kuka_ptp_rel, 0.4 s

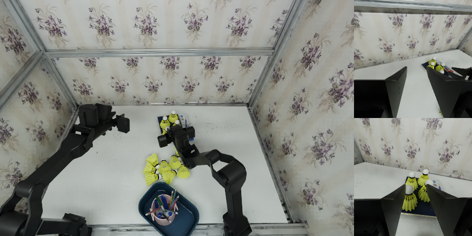R joints 32 114 52 47 14 2, 462 -58 114, 92 30 -26, 32 -95 2, 41. L joints -14 80 62 -6 6 0, 429 181 267, 86 -32 -40, -33 -94 4, 41. Camera -113 -68 889, 64 -2 -77, -1 -100 1

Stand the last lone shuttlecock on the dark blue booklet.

R: PTP_REL {A1 -4.92, A2 -19.03, A3 -1.82, A4 -23.92, A5 -3.48, A6 -0.40}
R: GRIP(41.8)
L: GRIP(41.7)
